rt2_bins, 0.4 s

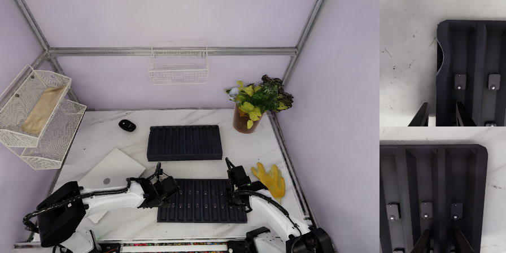R 193 -258 25, 27 0 -96, -2 -100 0, 27. L 200 62 26, 34 -1 -94, -3 -100 0, 28. Camera -121 -55 905, 63 -2 -77, -2 -100 0

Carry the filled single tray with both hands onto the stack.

0 128 128 128 129 128 128 255 129 128 128 127 127 128 255
